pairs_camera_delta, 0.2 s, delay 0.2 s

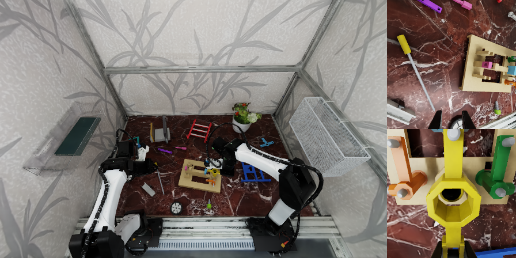R 168 232 838, 1 64 77, 19 -76 62, 18. L -195 192 778, 44 24 87, 88 -30 -36, 19. Camera 888, -1 -64 -77

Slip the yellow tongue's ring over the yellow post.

R: position x=+4 y=+6 z=+3 rotation rx=-0.5 ry=+0.1 rz=+0.0 grip=-15 | L: position x=+0 y=+0 z=+0 rotation rx=+0.0 ry=+0.1 rz=+0.0 grip=+1
